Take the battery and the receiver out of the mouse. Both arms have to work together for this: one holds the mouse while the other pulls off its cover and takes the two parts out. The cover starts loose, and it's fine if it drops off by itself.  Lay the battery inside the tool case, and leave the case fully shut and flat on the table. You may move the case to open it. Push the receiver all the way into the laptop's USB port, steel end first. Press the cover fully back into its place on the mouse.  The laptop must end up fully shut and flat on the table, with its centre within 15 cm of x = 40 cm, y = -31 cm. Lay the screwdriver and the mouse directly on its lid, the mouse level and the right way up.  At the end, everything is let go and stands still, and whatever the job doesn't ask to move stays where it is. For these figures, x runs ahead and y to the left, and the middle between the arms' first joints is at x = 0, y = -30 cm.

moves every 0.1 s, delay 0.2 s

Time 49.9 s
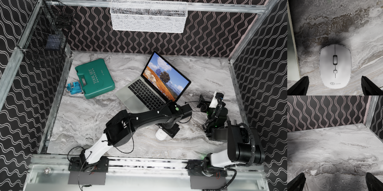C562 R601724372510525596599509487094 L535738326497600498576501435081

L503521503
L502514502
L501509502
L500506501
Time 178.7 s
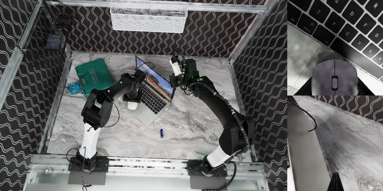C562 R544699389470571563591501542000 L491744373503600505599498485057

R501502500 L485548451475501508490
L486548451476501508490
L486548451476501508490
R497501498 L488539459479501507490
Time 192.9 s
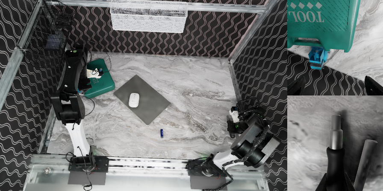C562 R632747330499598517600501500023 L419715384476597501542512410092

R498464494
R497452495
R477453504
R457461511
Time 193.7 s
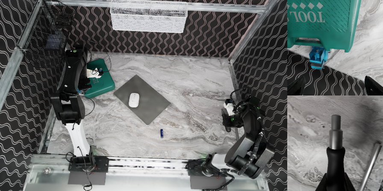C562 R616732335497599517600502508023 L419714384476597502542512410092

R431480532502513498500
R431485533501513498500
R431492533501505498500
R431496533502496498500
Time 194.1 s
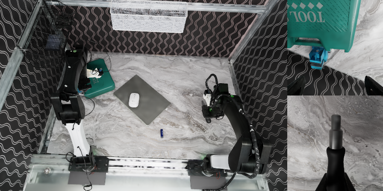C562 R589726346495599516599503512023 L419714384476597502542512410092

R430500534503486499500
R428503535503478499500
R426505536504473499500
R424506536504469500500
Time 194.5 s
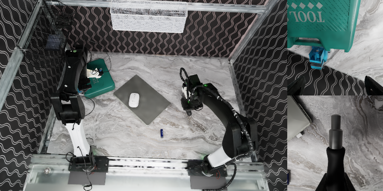C562 R566726355494599513598503520023 L419714384476597502542512410092

R423507535504466501500
R422507535504465501500
R441510525502472501500
R460512515501479500500
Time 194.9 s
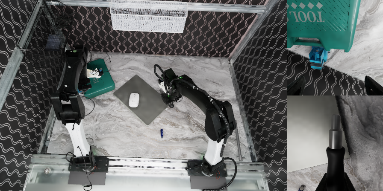C562 R537731368491599512585502553023 L419714384476597502542512410092

R484514504500488500500
R495515502500493500500
R499515503501496501500
R500519503
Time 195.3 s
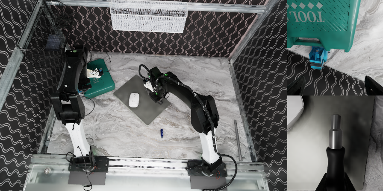C562 R524736373489599510572502569023 L419714384476597502542512410092

R499519503
R498516504
R498510504
R499506504
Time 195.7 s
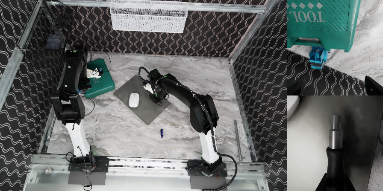C562 R524740372489599509571502570023 L419714384476597502542512410092

R499504504
R499503503
R499503503501499501523
R500503503501499501523
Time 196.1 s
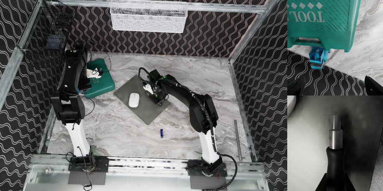C562 R524741373489599509571502571023 L419714384476597502542512410092

R500503502501499501515
R501503501
R501502500
hold
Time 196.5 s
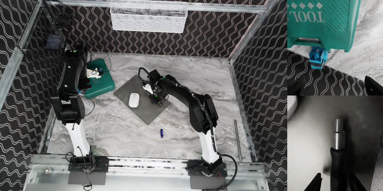C562 R523742373488599510570501571045 L419714384476597502542512410092

hold
hold
hold
hold
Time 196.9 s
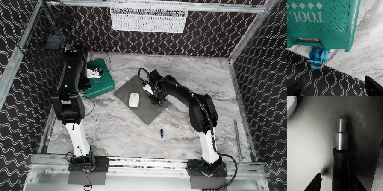C562 R523742373487599510570501571045 L419714384476597502542512410092

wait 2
R501499500500501500528 L501515502496500499500
R501499500500501500528 L502530505492500499500
R501499500500501500516 L503548506488499498500
L503557506486499498500
L501547503491499498500
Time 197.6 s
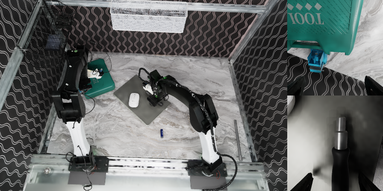C562 R524742373488599510570502571072 L419719385476597497542508410092

L501532502496500499500
L500517501
L500514500
L500511499
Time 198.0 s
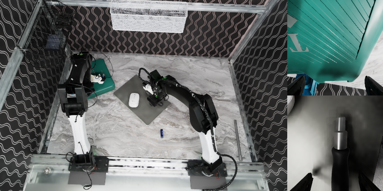C562 R524742373488599510570502571072 L419734386477596486543497410092

L501507500
L501504500
L501503499
L501503498
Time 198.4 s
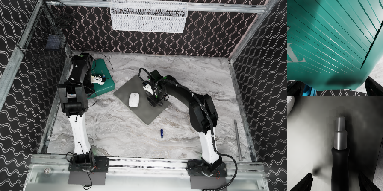C562 R524742373488599510570502571072 L419736386477596487543498410092

L501503498
L501502498
hold
hold
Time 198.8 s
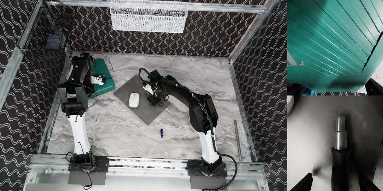C562 R524742373488599510570502571072 L419737386477596487543498410092

hold
hold
hold
hold
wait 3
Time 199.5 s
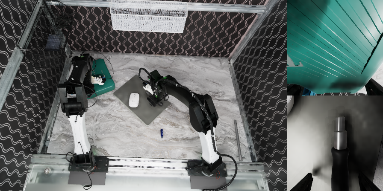C562 R524742373488599510571502571072 L419737386477596487543498410092

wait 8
R500489500 L501499500501500500460
R500480500 L501499499500500500460
R499467500 L502496500500500500460
R497456501 L503493502500499500460
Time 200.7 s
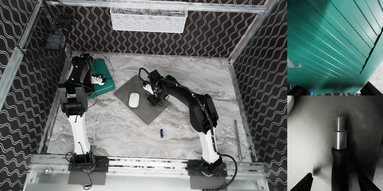C562 R524742373488599510571502571072 L419738386477597487543498410074

R494456493505500504500 L505485503500499500460
R493462484507500507500 L507476504501499499460
R491475471511500511506 L508468506
R484485466515500516506 L507463510504499500490
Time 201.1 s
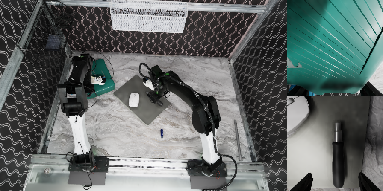C562 R523732374486598512571501571072 L419737386478597486543497410074

R476491465519500520507 L510458507506499498490
R470489471523500524505 L513457501507498495490
R466484478525501526507 L516457494507498493490
R465481481526502527505 L518450492510498493490
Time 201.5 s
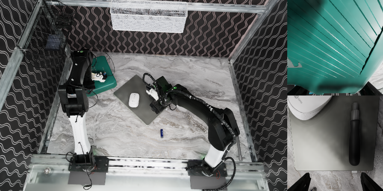C562 R525727357476594523571501571080 L423728385481597485541494409074

R465478482526503528506 L516447496513498494490
R467477481526504528500 L514451499513498495490
R469476482525504527506 L509465501510498497490
R471473485524505526500 L505478504508498499490
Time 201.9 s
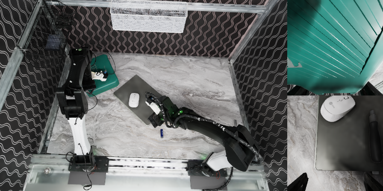C562 R519727343457581540569501572087 L428719381489598486541492409074

R474473492521505523500 L502483507508498500490
R478473497518506520500 L501483510509498501490
R483475504513506516500 L501483510509498501490
R488479507509505512500 L500483510509498501490
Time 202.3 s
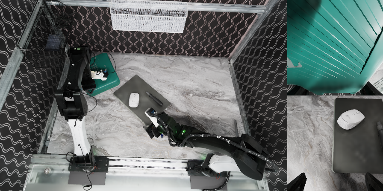C562 R513725334444564553569499573092 L429717379492599486541491409074

R491482509506504509500 L500484509508498501490
R493486507505503506500 L500485509508499501490
R494490505504502505500 L499489509507499500490
R494491504503501504500 L500495507504500500490
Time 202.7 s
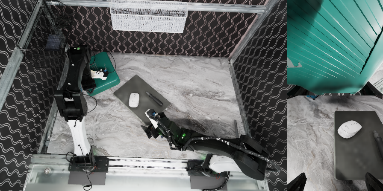C562 R511722335441555559571500571092 L430714379491599489542493410074

R494493503502501503500 L499500504
R496497501 L499502502
R497499500 L500504501
R498500500 L500504500
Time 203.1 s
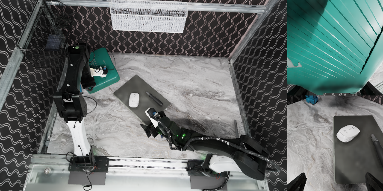C562 R511720336441552561572500569092 L430711381491599494543498410074

R498501500 L500503501
R499502500 L500503501
R499501500 L500503500
L500504500
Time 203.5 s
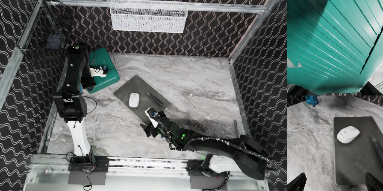C562 R510719336440551562572500569092 L430711381491599494543498410074

L500505499
L500505499
L500505499
L500505499
L500504499
L500504499
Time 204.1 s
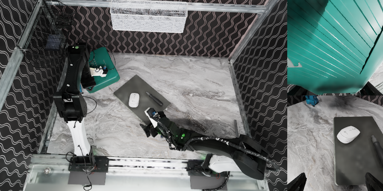C562 R510719336440551562572500569092 L430711381491599494543499410074

L500503499
L500502499
hold
hold
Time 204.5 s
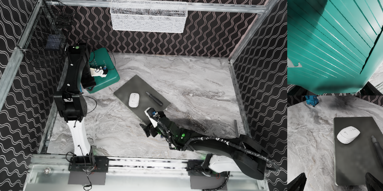C562 R510719336440551562572500569092 L430712381491599494543498410074

hold
hold
R494502500501500501500 L504501495500493500490
R489504500502501502500 L510500491501487499490
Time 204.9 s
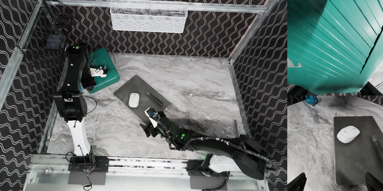C562 R510720336441552562572500569092 L430712381491599493543498410074

R483506500503503503500 L517498485502479499490
R479504501505505505500 L522491481505473498490
R476500504506507507500 L525482479507468499490
R475497506507508508500 L524478480509465500490
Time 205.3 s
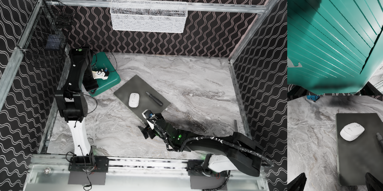C562 R507724334441553561572499570092 L432717378493599487553493415074

R475496507507508509500 L523479481509464501490
R476496506507508509500 L522484479507463502490
R477497506507508508500 L521487477504463503490
R477498506507509508500 L520488476503463503490
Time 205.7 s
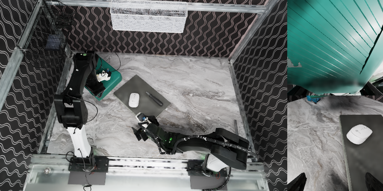C562 R499728334443550565574497567092 L441715370497599489575495434074

R478498506506509508500 L519488475502463504490
R478500505506509508500 L518488473502462505490
R479501505506508508500 L518488472500462505490
R479502504506508507500 L517489470499463506490
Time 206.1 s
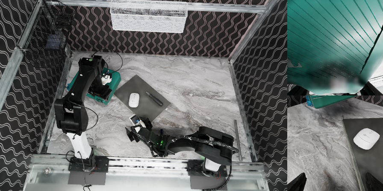C562 R490730334444544570578497563092 L449715362501599487592494462074

R480502504506508507500 L514492471498463506490
R480501504506508507500 L511496470497463506490
R480502504506508507500 L505504474496463505490
R481504504505508506500 L500512479495463505490
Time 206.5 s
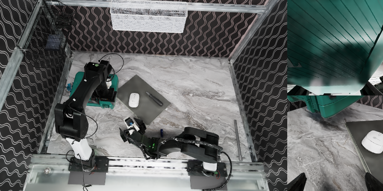C562 R482733334446539575581497559092 L457714353505599484600494494074

R482505503505508506500 L496520485494464504490
R482506503505508505500 L494524489494465504490
R482507502505508505500 L493524493493475503490
R482507502505508505500 L491523495491484502490
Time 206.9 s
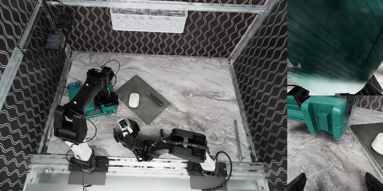C562 R474735334449533579584498555092 L461720347511597480596495527074

R485507502505508505500 L491517496489492501490
R487507503505508504500 L491516494486496501490
R491506503504507503500 L491510490485498501490
R494505503503506503500 L491503489486500501490
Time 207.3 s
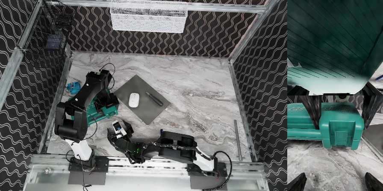C562 R467738333452528583586498551092 L461727348519595476590493543074

R500503503502504502500 L491497489488500501490
R503502503501503501500 L491494486488501502490
R504502503 L490495483488501503490
R504502503 L491496482489501503490
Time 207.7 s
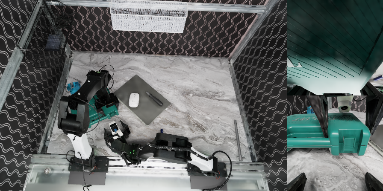C562 R463739334454525585588499548092 L461730349522593471589493545074

R504502502 L491496482489501503490
R504502502 L491496483490500504490
R503503502 L491496483490500504490
R503503502 L492497484491500504490
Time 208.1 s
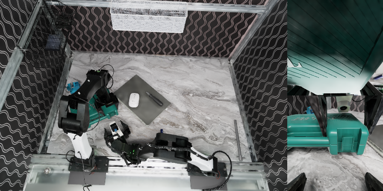C562 R464739334455524586588499547092 L461730349522593469589493544074

R502503501 L493497485492500503490
R502502501 L495496487493500503490
R502502501 L497496490495500502490
R502502501 L498497494497500502490
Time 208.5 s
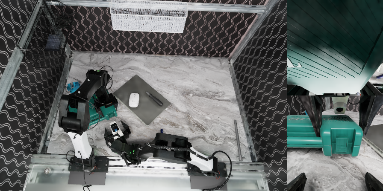C562 R464739334455524586589499546092 L459730347521591465590496544074

R501502500 L499498498
R501502500
R501502500
R502502500
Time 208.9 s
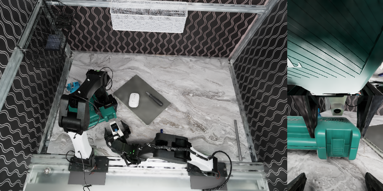C562 R464739334455523586589500546092 L459729345521590461590499544074

R501502500
R501502500
hold
hold
hold
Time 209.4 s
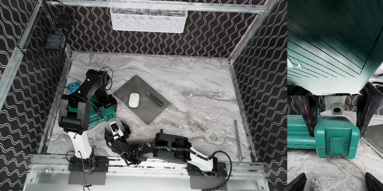C562 R464739334455524586589499546092 L459729345520590461590499545074

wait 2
R497503506
R494505512
R489505518
R483500524
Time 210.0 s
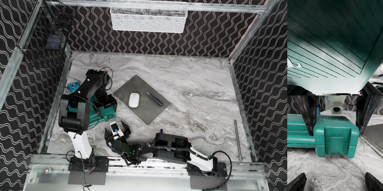C562 R464740334456524586589499546092 L458729345520590461589500545074

R480494525
R480493523
R483492516501497500500
R486491512501497499500
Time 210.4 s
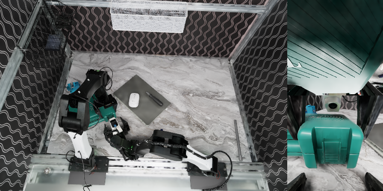C562 R462742341457524587590500544092 L458729345520590461589500545074

R489488506501497498500
R491485503501497499500
R492485502
R493482502
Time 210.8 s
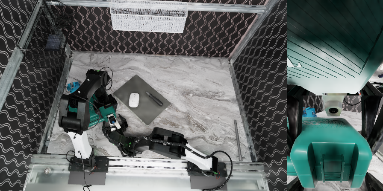C562 R460742345457524587590500544092 L458729345520590461589500545074

R493481502
R493481502
R492480502
R492480502
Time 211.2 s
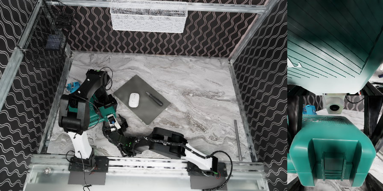C562 R460742345457525587589498545092 L458729345520590461589500545074

R492479502501498502460
R492479502501498502460
R493479503501498503460
R491478500501498504460 L502500501
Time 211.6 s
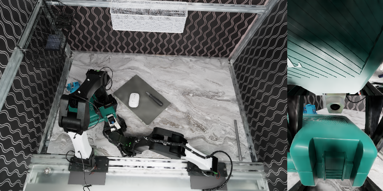C562 R460743345458526587589497545064 L458729345519590461590501545074

R490479498501498505460 L503499501
R488478496501497507474 L507499500500499496490
R485476493501496509491 L511499500500499494490
R483476493501495510500 L514499501501499493490
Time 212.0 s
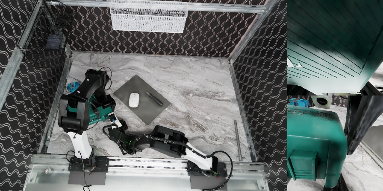C562 R463744348462528588590492542005 L455729345513591461590505544074

R484476493501496510500 L513499501501499493490
R484477493501496510500 L513499501501499493490
R484476493501496510500 L513499501501499493490
R484476493501496510500 L513499501501499493490
R484476493501496510500 L513499501501499493490
R484476493501496510500 L513499501501499493490
R484476493501496510500 L513499501501499493490
R484477493501496510500 L513499501501499493490
R484476493501496510500 L513499501501499493490
R484476493501496510500 L513499501501499493490
R484476493501496510540 L513499501501499493490
R484477493501496510540 L513499501501499493490
R486478495502497509540 L511499501501499494490
R492482500502499508540 L506500500
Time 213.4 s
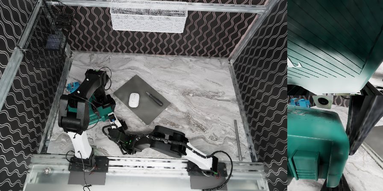C562 R462743347460529587590492544026 L456729345516591461590504544074

R493482500502500508540 L504500499
R496484502502501507529 L501500497
R501491504501502504512 L496501497
R503496504500503503505 L495502497
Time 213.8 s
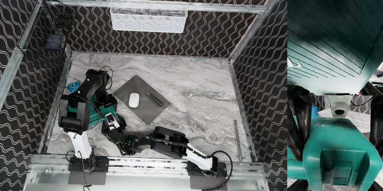C562 R458739345455526586588496547085 L459729346521590463589498545074

R504497505500503503500 L495502497498500503490
R504497505500503503500 L495502497498500503490
R504497505500503503500 L496502497
R504497504500503503500 L496502497
R503497504500503503500 L496502497
R503497503500503503500 L496502498
R503497503500503502500 L496501499
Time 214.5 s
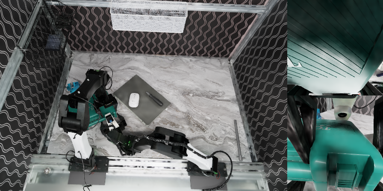C562 R457739345454526585587496548093 L459729346521590463589498545074

R505500499501502502500 L497501499
R508504495 L498501499
R512509489 L498501500
R516515484 L498502501
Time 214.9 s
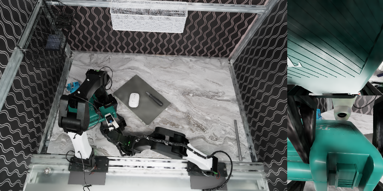C562 R457739344454525585587498548093 L459729345521590462589499545074

R515518486500502497500 L498502501
R514523490500502494500 L499502501
R509524498499501492500 L499501501
R505525505499500491500 L499501501
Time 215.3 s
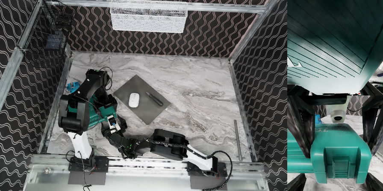C562 R459737341454520586588505546093 L459729345520590461589499546074

R502525510499500490500
R499525512499499490500
R497524516499499490500
R497523518499500491500
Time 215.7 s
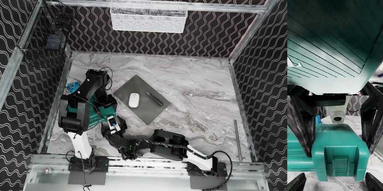C562 R459737341454519586589505546093 L458729345519590462589500545074

R500519517499501492500 L502500501
R502515515500501492500 L504500499499499497490
R503511513500501493500 L505499497498499497490
R503507512500501493500 L504499496498499497490
